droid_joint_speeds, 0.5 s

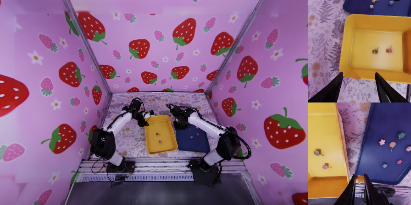R joints 36 92 74 -68 3 27, 245 -141 120, 8 -1 -100, 13 -99 2, 20. L joints -19 91 70 -49 26 54, 308 117 140, 14 -52 -84, -98 -22 -2, 71. Camera -105 60 889, 63 0 -78, -1 -100 0

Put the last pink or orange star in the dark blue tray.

[-0.39, -0.05, -0.59, 0.56, -0.04, -0.38, 0.81, -0.59, 0.36, 0.50, -0.36, -0.25, 0.27, 0.35]
